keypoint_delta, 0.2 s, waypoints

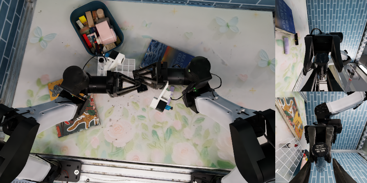R 0 571 185, -100 0 2, 0 -100 -1, 45. L -4 574 155, 100 0 -1, 0 -100 0, 20. Camera 750, 0 97 23, 100 0 0

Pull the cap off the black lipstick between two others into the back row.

R499501501501490499501510499 L500500500500507500500494500
